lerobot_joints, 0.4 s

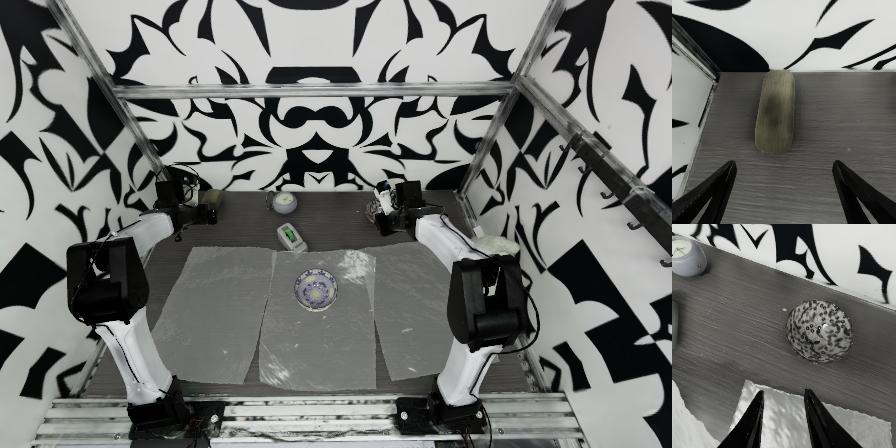R joints 8 108 81 -25 -9 -12, 491 -211 130, 60 24 -76, 39 -92 1, 35. L joints 9 121 89 -10 1 7, 568 385 94, 72 8 -69, 4 -100 -7, 88. Camera -55 -56 800, 62 -1 -78, -1 -100 0
{"right_j1.pos": 8.3, "right_j2.pos": 107.6, "right_j3.pos": 81.2, "right_j4.pos": -24.6, "right_j5.pos": -9.3, "right_j6.pos": -11.7, "right_grip.pos": 40, "left_j1.pos": 9.5, "left_j2.pos": 121.3, "left_j3.pos": 88.8, "left_j4.pos": -10.0, "left_j5.pos": 1.4, "left_j6.pos": 6.9, "left_grip.pos": 99}

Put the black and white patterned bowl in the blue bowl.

{"right_j1.pos": 2.2, "right_j2.pos": 119.3, "right_j3.pos": 96.8, "right_j4.pos": -31.4, "right_j5.pos": -12.5, "right_j6.pos": -3.8, "right_grip.pos": 40, "left_j1.pos": 9.5, "left_j2.pos": 121.3, "left_j3.pos": 88.8, "left_j4.pos": -10.0, "left_j5.pos": 1.4, "left_j6.pos": 6.9, "left_grip.pos": 100}
